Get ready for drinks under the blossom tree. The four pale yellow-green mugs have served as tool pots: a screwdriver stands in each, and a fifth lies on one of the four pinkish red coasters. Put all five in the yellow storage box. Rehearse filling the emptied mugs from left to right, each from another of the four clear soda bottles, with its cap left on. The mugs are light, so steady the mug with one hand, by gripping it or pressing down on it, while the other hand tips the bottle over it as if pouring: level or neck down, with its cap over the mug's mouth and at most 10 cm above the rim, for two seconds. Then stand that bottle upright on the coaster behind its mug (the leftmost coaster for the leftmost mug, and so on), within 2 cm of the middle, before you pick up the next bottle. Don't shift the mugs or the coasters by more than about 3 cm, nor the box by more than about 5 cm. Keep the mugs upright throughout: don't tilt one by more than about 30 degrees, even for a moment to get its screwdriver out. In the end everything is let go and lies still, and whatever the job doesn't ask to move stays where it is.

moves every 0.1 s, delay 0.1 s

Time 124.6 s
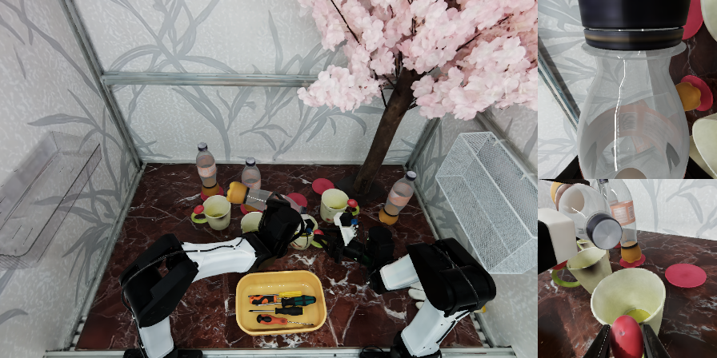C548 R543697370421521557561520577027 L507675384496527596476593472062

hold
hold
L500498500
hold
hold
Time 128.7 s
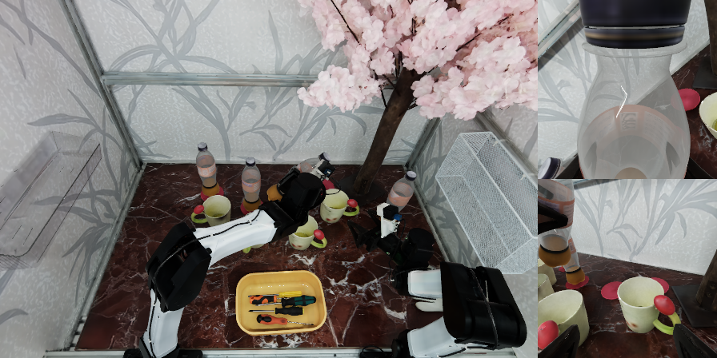C548 R575684378448510585585508551085 L528658399516526595579555472062

R547496508502518496508 L515519539498505470490
R547496507502518496500 L513521538498506470490
R547496507501518496500 L513521537499506470490
R548496508501518496500 L511525535499507470490
R546496509501517496500 L510527532498507471490
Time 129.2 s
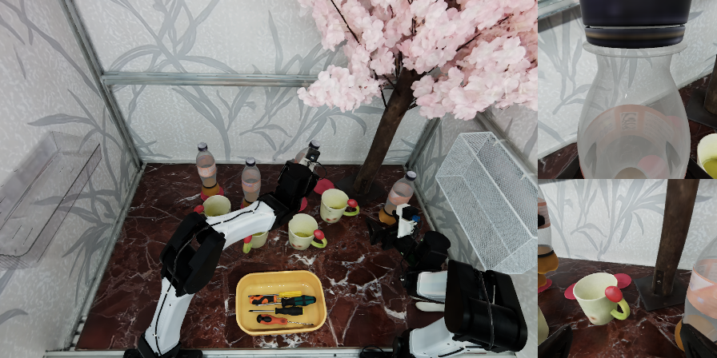C548 R592685380468512594595506532094 L529663413525520595592526470062

R535494509502513496500 L508523523499506478490
R531493509502512496500 L508520515499505484490
R529492508502510496500 L508516508500505488490
R529491508502510496500 L508516506501504491490
R527491508502509496500 L506521507500503493490
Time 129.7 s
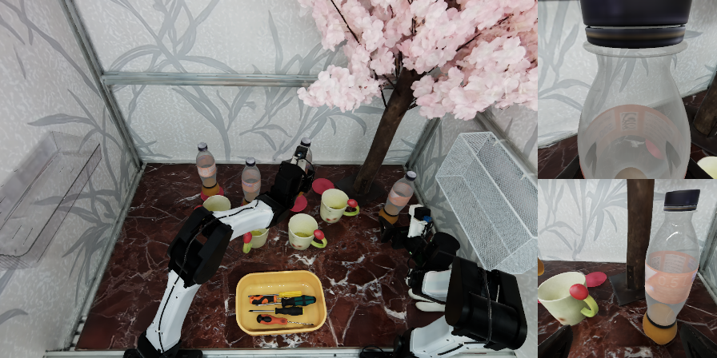C548 R604687382481514597598505518094 L529667419532515594594505467062

R520492507502507496500 L504526507499502496490
R518492507502506497500 L502527506498502498490
R517492507502506497500 L501524505
R517491507502506497500 L501522504
R517491506502506497500 L501521504
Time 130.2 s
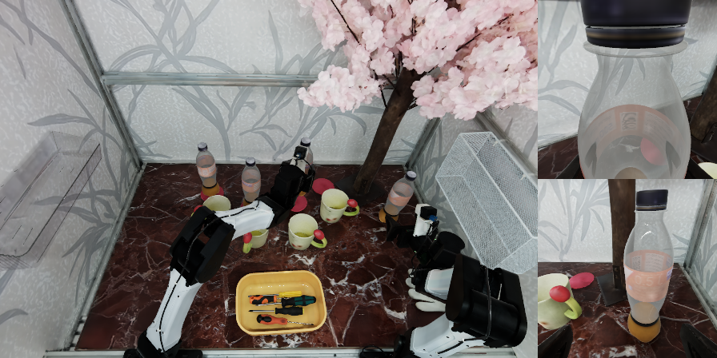C548 R609687383487515598599504512094 L530668420533513593594501466062

R518491506502506496500 L501522504
R516492506502506497500 L501522503
R513491506502505497500 L500518502
R510491505502504497500 L500511500
R509490505502503497500 L500503499
